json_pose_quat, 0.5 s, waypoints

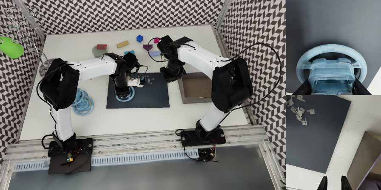R 266 -181 109, 5 1 -100, 26 -97 1, 19. L 264 54 38, 2 -1 -100, -100 -9 -2, 59. Camera -182 -31 836, 46 -1 -89, -7 -100 -2
{"right": {"position": [0.266, -0.181, 0.109], "rotation": [0.000, 0.991, 0.131, 0.026], "gripper": 0.019}, "left": {"position": [0.264, 0.054, 0.038], "rotation": [0.006, -0.737, 0.676, -0.010], "gripper": 0.059}}

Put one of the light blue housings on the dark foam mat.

{"right": {"gripper": 0.020}, "left": {"position": [0.259, 0.054, 0.022], "rotation": [-0.001, -0.737, 0.676, 0.002], "gripper": 0.052}}
